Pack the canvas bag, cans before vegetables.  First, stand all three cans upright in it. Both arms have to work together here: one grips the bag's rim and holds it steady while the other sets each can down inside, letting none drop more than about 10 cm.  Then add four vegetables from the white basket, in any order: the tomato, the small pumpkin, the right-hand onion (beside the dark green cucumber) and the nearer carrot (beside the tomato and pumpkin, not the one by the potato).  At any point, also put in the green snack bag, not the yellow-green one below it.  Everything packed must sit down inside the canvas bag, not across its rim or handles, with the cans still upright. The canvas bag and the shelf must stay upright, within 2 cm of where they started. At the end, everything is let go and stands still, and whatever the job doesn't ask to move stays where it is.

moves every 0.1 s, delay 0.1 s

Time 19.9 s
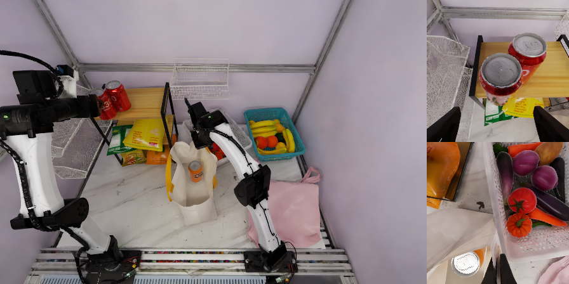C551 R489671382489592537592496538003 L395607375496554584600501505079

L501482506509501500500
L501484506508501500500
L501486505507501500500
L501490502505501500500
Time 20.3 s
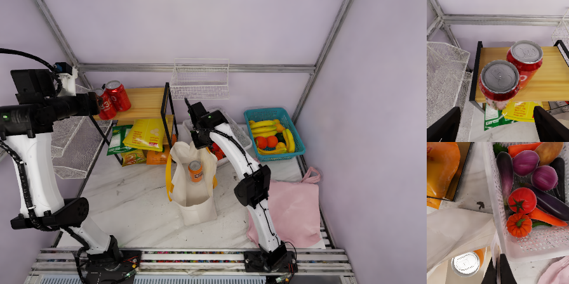C551 R489671382489592537592496538003 L396604376496551586600501504079

L500493501503500500500
L500496499
L500497497
L500498497
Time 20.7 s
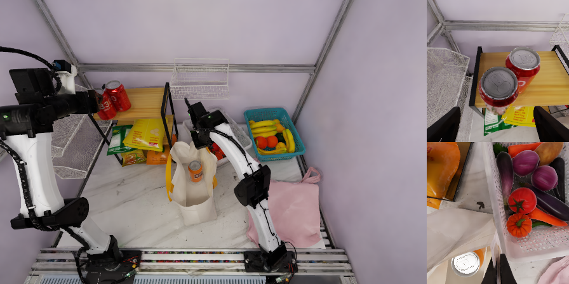C551 R489671382489592537592496538003 L396603377497548588600501503079

L500498498
L500498498
L500498497
L500498497
L500498498
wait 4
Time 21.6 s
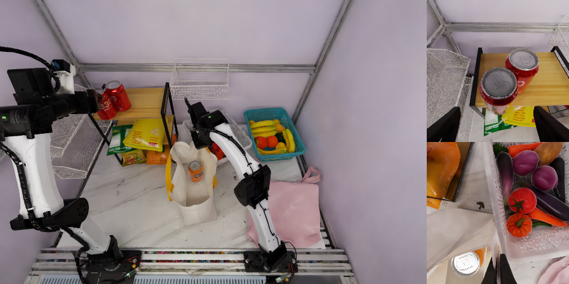C551 R489671382489592537592496538003 L396602376497547588600501503079

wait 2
L500502500
L500502500
L500502500
L500511509497500500500
L500521518494500499500
L500526526494501499500
L500529533493501499500
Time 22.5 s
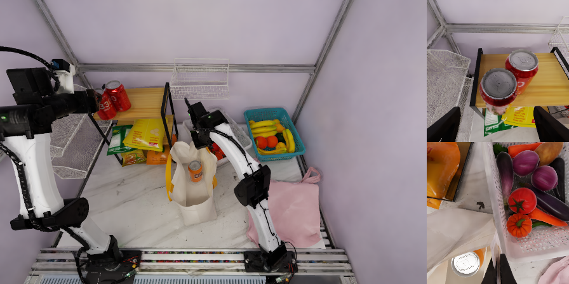C551 R489671382489592537592496538003 L396602377497548588600501503079

L500527535495500499500
L500522535
L500512525
L501506517
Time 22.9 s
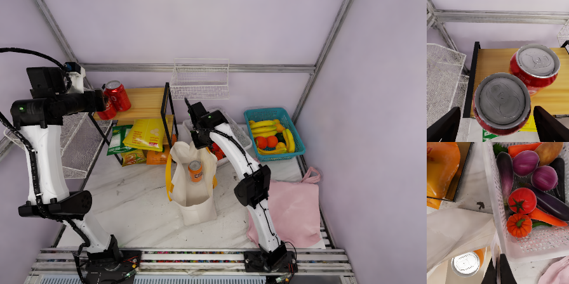C551 R489671382488592537592496538003 L395610385497553585600500504079

L502504512
L502505511
L502506510
L502506510
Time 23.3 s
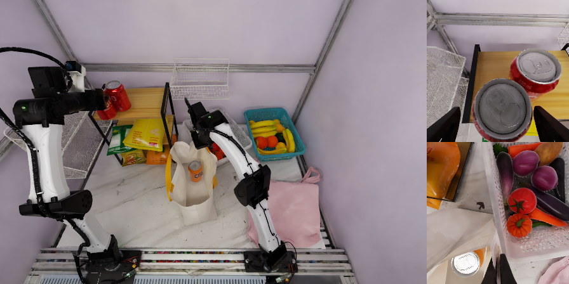C551 R489671382488592537592496538003 L395610387497552585600500504079

L501506509
L501506506
L500503503
hold
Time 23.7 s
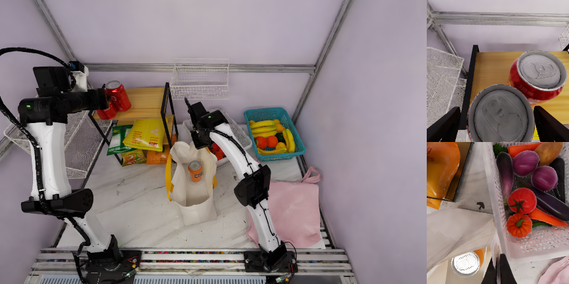C551 R489671382488592537592496538003 L395612389497553585600500504079

L500498499
L500497498
L500497498
L500498498
L500498498
L500498498
L500498498
L500498498
L500498499
L500498498501500500494
L500498499501500500494
L500499499501500500488
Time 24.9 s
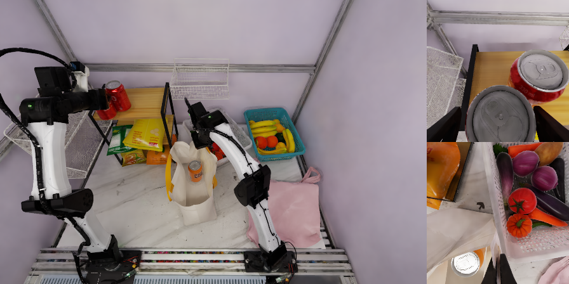C551 R489671383488592537592496538003 L395612390497553585600500504075

L500497498501500500488
L500497498501500500488
L500498498500500500488
L500498498500500500494
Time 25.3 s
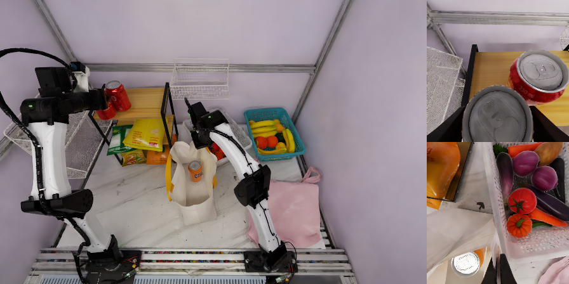C551 R489671383488592537592496538003 L395612390497553585600500504066

L500498498500500500494
L500498498500500500494
L500498498500500500504
L500495496501500500500
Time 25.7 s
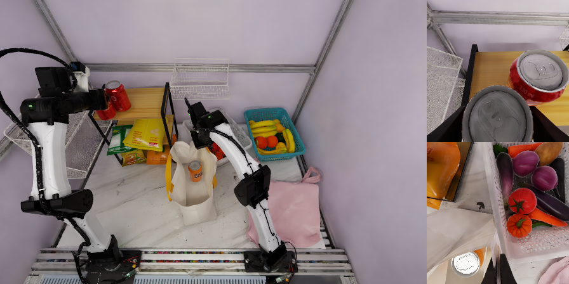C551 R489671383488592537592496538003 L395612390497553585600500504066

L500491496502500501500
L501487494504501501500
L500482493506500501500
L500479488506500501500
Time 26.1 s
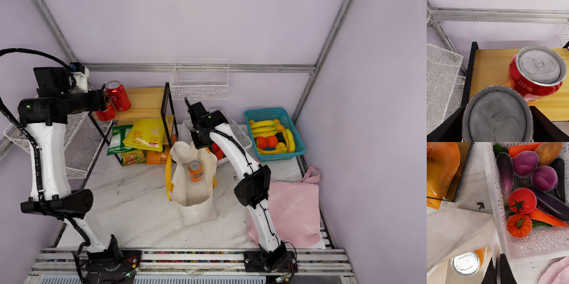C551 R489671383488592537592496538003 L396612388497554584600500504066

L501475479506500501500
L503473468506501501500
L504471461506501501500
L511474459505505501500
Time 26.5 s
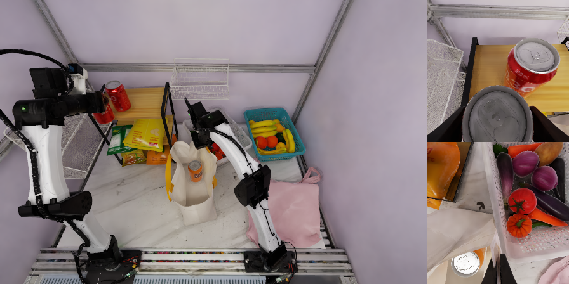C551 R489671383488592537592496538003 L396611382497555583600500504066

L516481462502508501500
L533496469499518502500
L549507474498528503500
L563512475498536503500
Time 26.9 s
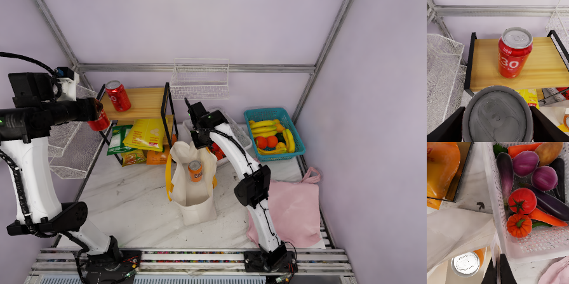C551 R489671383488592537592496538003 L400607369502556583600500497066

L571511474499540503500
L572507474501541503500
L572509474501542502500
L572512473500542502500
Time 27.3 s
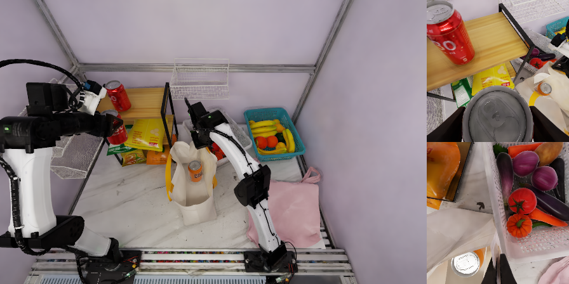C551 R489671383488592537592496538003 L423614359532563571590501457066

L571513472499541502500
L572513471499541501500
L571514470498541500500
L570518471497541500500
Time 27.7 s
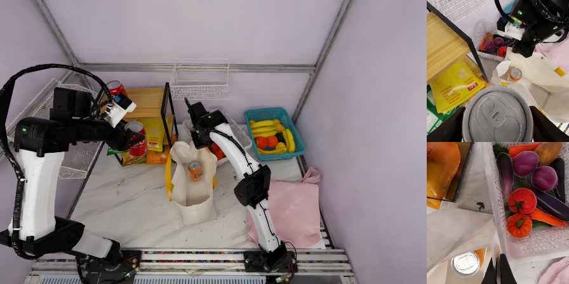C551 R489671383488592537592496538003 L441617350552566554571502429066

L570522472495541501500
L571524473494541501500
L571522472494541501500
L568520470496541498500
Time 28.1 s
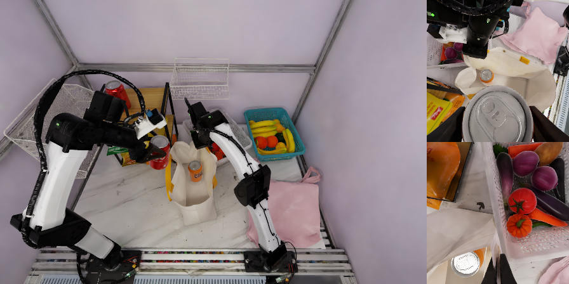C551 R489671383488592537592496538003 L462625341565572526538499408066

L564519467498541496500
L551525470496532497500
L541529475494524497500
L530538483494515497500
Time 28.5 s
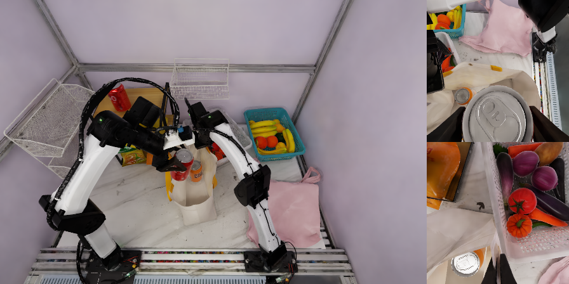C551 R489671383488592537592496538003 L480633333567574501505496400066

L525542489496510496500
L521543491500506493500
L520539492503505490500
L520539494505504489500
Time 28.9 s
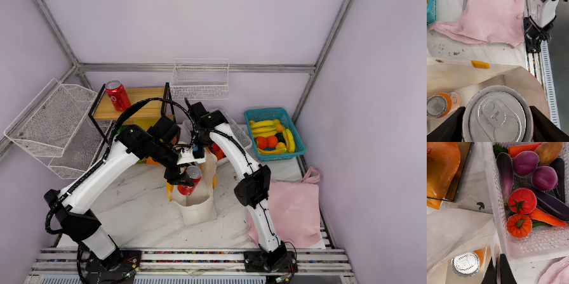C551 R489671383488592537592496538003 L484653329562578489497488401066

L521541498505503489500
L521538501504502490500
L519533502504501491500
L516521503504501491500
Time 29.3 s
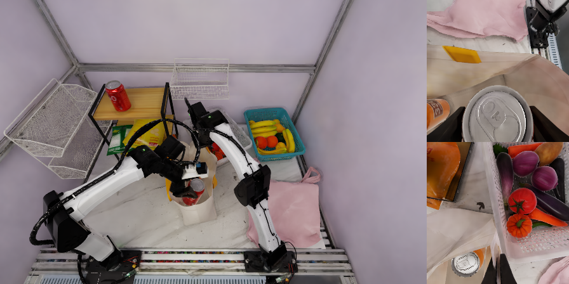C551 R489671383488592537592496538003 L487671326563576488496489401066

L514515502504502491500
L512511500503502492500
L511513499502502493500
L509507497501502494500
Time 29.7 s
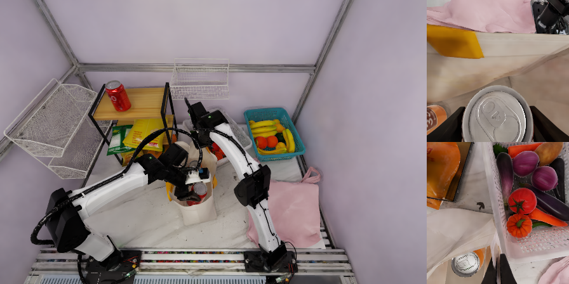C551 R489671383488592537592496538003 L489679328565575491496491400066

L508501497501502494500
L507496497501502495500
L505497495500502496500
L504497494499502496500
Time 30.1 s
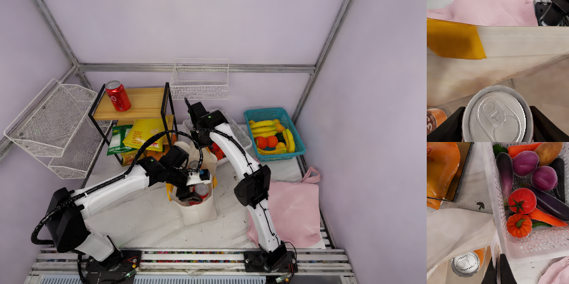C551 R489671383489592537592496538003 L490681328567574492496493400066

L504497494499502496500
L504496494499502496500
L503496494498502497500
L502496495498502497500
